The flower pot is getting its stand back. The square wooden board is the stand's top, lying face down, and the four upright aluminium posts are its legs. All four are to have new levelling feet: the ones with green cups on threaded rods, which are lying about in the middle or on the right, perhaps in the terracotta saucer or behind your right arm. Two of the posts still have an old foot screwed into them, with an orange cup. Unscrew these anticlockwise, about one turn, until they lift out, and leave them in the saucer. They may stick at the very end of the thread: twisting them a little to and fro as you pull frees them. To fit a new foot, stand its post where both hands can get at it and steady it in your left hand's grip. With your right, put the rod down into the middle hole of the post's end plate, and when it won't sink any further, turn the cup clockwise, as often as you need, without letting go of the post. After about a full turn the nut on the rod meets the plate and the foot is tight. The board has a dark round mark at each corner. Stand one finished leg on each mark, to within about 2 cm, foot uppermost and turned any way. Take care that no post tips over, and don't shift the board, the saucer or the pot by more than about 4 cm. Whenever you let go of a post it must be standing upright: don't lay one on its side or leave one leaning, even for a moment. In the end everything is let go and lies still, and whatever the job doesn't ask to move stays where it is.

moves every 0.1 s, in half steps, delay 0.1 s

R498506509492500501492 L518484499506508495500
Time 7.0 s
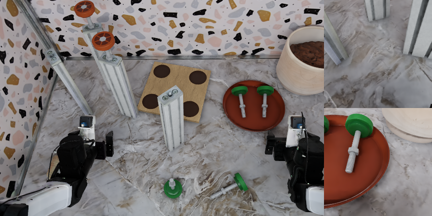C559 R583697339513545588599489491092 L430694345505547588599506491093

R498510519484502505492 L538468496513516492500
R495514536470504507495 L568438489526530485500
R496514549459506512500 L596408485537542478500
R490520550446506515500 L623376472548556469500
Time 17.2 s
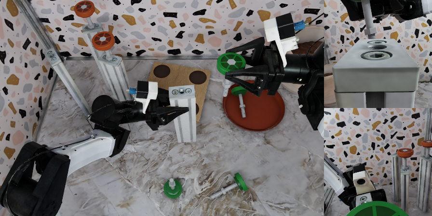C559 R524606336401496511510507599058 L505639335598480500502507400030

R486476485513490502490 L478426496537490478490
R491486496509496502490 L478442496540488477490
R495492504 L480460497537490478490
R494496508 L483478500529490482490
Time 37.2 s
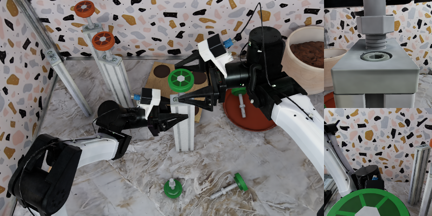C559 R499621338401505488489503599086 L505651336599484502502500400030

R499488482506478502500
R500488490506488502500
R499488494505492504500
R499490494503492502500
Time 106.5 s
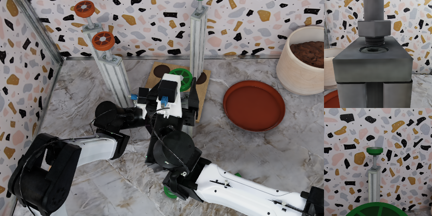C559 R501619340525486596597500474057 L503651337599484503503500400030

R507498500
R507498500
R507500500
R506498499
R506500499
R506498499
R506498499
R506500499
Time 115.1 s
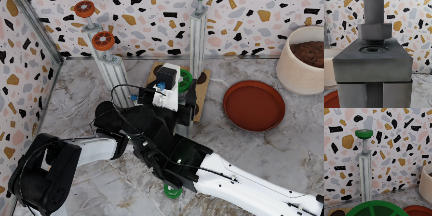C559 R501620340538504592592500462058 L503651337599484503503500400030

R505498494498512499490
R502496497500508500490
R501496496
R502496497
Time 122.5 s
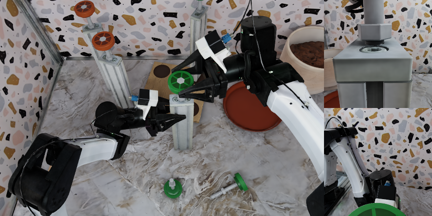C559 R499619336402503479479501598058 L503651336599484502502501400030

R497494510504518501500
R495488516506542502500
R496482525505562504500
R504484541504598505500
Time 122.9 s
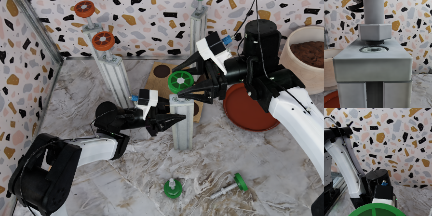C559 R499619336400504491491500600058 L503651336599484501502501400030

R517486558501628506500 L498500503
R527494558499640504500 L498500503
R535500556498642503500 L498500503
R542502551498638503500 L498500503
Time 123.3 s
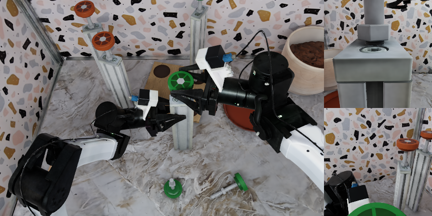C559 R499619338411505545545500589058 L503651337599484502502501400030

R549504544498636503500
R555504533500634503500
R560506523500632503500
R563504512500632503500 L502500497
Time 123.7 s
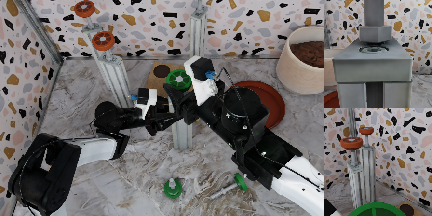C559 R499620339451506587587500549058 L503651337599484503503500400030

R564504508500634503500
R562506501502632501500
R557506490503628500500
R546508489501602498500
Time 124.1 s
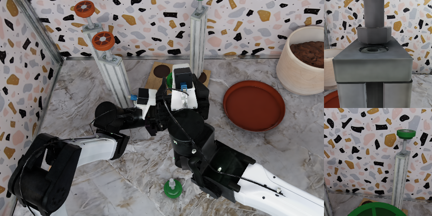C559 R500620340508504600600501492058 L503651337599484503503500400030

R531508488500578497500
R520508490498548496500
R512508494498530496500
R507506498498516499500
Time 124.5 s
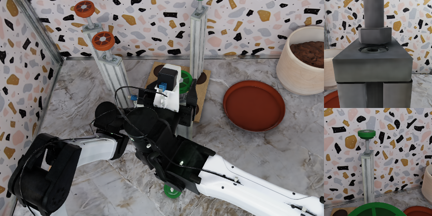C559 R501620340535504594594501465058 L503651337599484503503501400030

R503504500498510499500
R503504500498506499500
R503504500
R503504500
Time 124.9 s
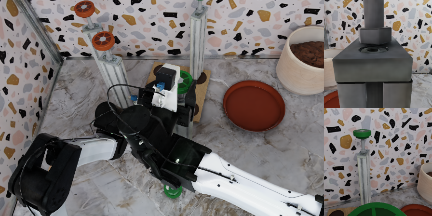C559 R501620340537504593593500463058 L503651337599484503503501400030

R503504500
R503504500
R503504500
hold
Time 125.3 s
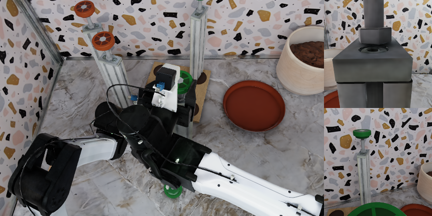C559 R501620340538504593593500462058 L503651337599484503503501400030

hold
hold
hold
R502502501501502498530
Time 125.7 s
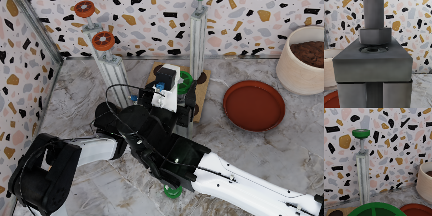C559 R501620340538504592592500462058 L503651337599484502502501400030

R502502501501502498530
R499502502500500500519
hold
R496498502
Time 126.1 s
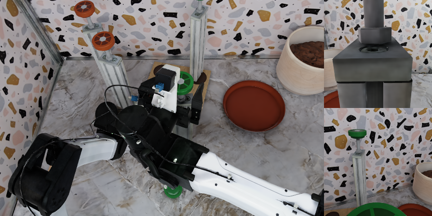C559 R502620340541503591591499459086 L503651336599484502502501400030

R496498502 L499500504
R492496504500484503500 L499500504
R489494504500474503500 L499500504
R481486506503448502500 L498500506
R475474506504426501500 L498500503
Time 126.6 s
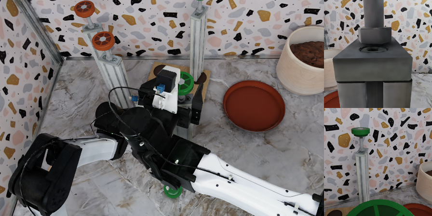C559 R501622340534504594594500466086 L503651336599484502502502400030

R464472498504400501500 L498500503
R451466488506382502500 L496500505
R457466480505394504500 L498500503
R464466478505412506500 L498500503
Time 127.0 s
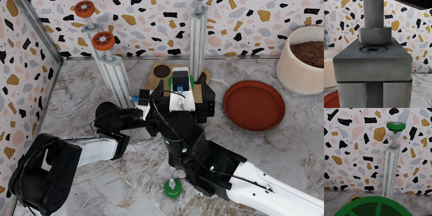C559 R502624341491508599600497509086 L503651336599484502502502400030

R468472479506438505500 L498500503
R476482482505456504500 L499500504
R485482486505474504500 L498500503
R498474489506486505500 L498500503
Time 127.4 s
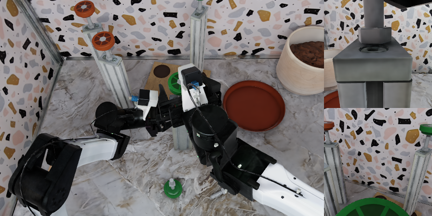C559 R500624341469509595595499531086 L503651336599484502502502400030

R501470488506492505500 L496500505
R502470487506494505500 L499500504
R502470487506494505500 L498500503
R502472487506496505500 L496500505
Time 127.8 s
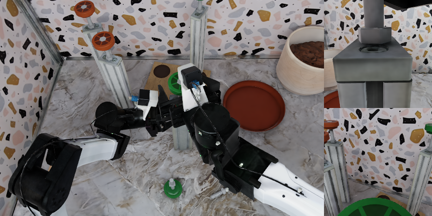C559 R500624341468509594595499533086 L503651336599484502502502400030

R504472488506496505500 L496500505
R504472488506496505500 L498500503
R503474490506496505500 L498500506
R500484493505496504500 L499500504
R497494498 L498500503
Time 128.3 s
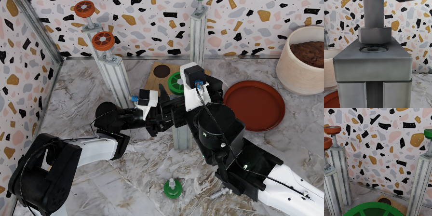C559 R501620339466506594594500534086 L503651336599484502502502400030

L496500505
L498500506
L498500503
L496500505
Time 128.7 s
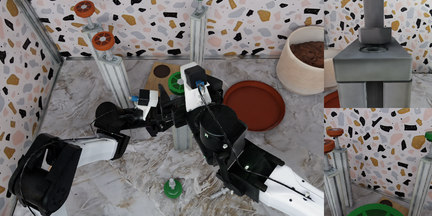C559 R500620339465505594594500535086 L503651336599484502502502400030

L496500505
R499504502 L498500503
R499504502 L498500506
R499504502 L498500506
R499504502 L498500503
R499504502 L496500505
R499504502498502499495 L496500505
R499504502498500499495 L498500503
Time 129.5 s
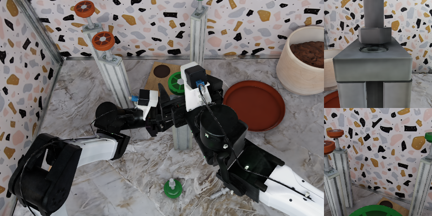C559 R500619339465505594594500535086 L503651336599484502502502400030

R499504502498500499492 L496500505
R499504502498500499492 L496500505
R499504502498500499492 L498500503
R499504502498500499492 L498500506
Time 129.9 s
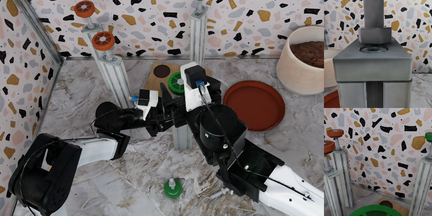C559 R500620339465505594594500535075 L503651336599484502502502400030

R500502500500502500492 L498500506
R500500500500500500492 L496500505
R501500498500500500492 L496500505
R500500500500500500492 L499500504
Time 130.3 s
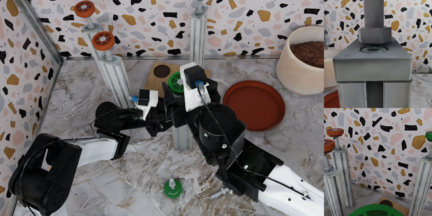C559 R500620339465505594594500535064 L503651336599484502502502400030

R500500500500500500492 L496500505
R501500498500500500492 L496500505
R501500498500500500492 L498500506
R500500500500500500495 L498500506
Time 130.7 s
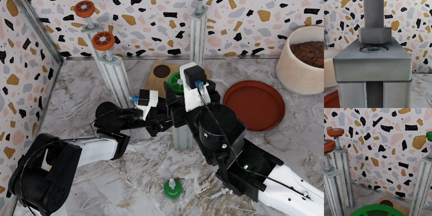C559 R500620339465505594594500535058 L503651336599484502502502400030

R500500500500500500495 L496500505
R508500503500516500506 L496500505
R514500505500532500500 L498500506
R530500507499564502500 L496500505
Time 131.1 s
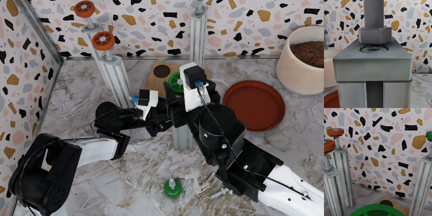C559 R500620339468505595595500532058 L503651336599484501502502400030

R541500508499588502500 L496500505
R550502500502610501500 L498500506
R556504489502622501500 L498500506
R544504485503602500500 L499500504
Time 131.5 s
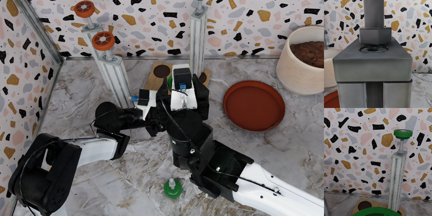C559 R501620340510504599600499491058 L503651336599484501501502400030

R531506486501578498500 L498500506
R518506489500548497500 L500500507
R508506493498528499500 L498500509
R501504496498516499500 L498500509496496499490
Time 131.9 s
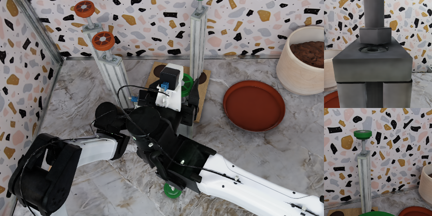C559 R503620340538503593593500462057 L503651336599484500500502400030

R498502496498508499500 L498500509496494499490
R497502498 L498500509496494499490
R497502498 L498500509496496499490
R497502498 L498500509
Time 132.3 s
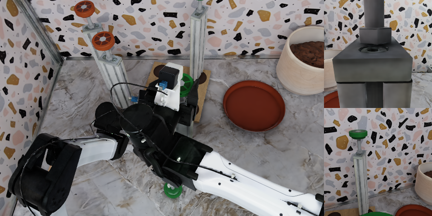C559 R503620340539504592592501461057 L503651336599484500500502400030

R497502498 L498500509
R497502498 L498500509496496499490
R497502498 L498500509496496499490
R497502498 L498500509496496499490
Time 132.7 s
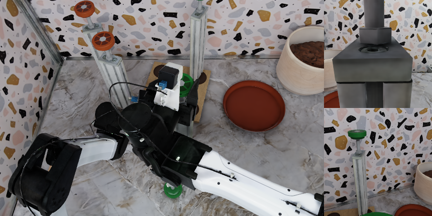C559 R503620340541504591591501459057 L503651336599484500500502400030

R497502498 L498500509496496499490
R495502496 L498500509496496499490
R495502496 L498500509496496499490
R497502498 L498500509
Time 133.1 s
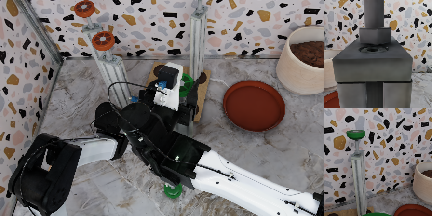C559 R503620340542503591591501458057 L503651335599484500500503400030

R497502498 L500500507
R497502498 L500500507
R497502498498498499531 L501500506496496499514
R497502498498498499531 L500500507497496500506
R500500500500500500519 L499500504497498500505
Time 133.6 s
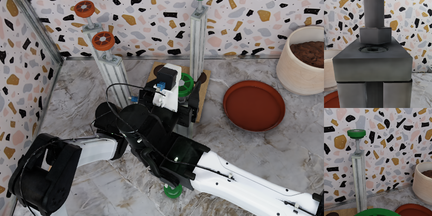C559 R501621339540504592592498460086 L503655336599487501501497400039

R510494507 L498476503508498496500
R511492508504502505500 L496460495516500492500
R510492507504502505500 L498458493516500492500
R508494506 L498458493516500492500
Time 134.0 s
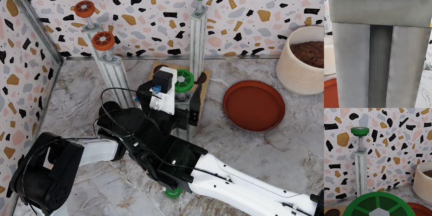C559 R501621339540504592592498460086 L503657337599488503502493400036

R500492490500490503500 L498462496515500494500
R492490474500480500500 L498464496513500492500
R480486440496460495500 L498470496511500496500
R473470412496446492500 L500484497505500496500
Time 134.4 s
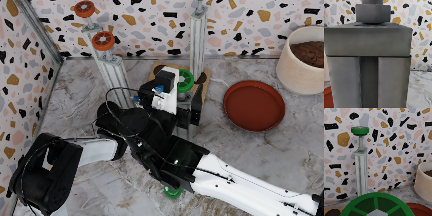C559 R501623338535504593593496465086 L503653337599485502502500400036

R460466373491432476500 L500496497
R453474352487424460500
R447504348481424428500 L500506500
R443532353479428404500 L500506503
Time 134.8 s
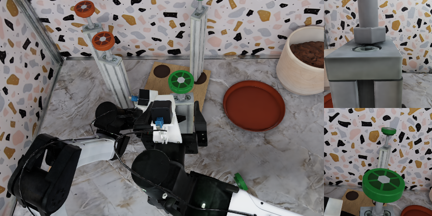C559 R495617315501507600599483500086 L503652336599484502502501400036

R448556366482432384500 L502506501
R456572372486432372500 L502506501
R474570391491436371500 L502506501
R490560403496438375500 L500506503
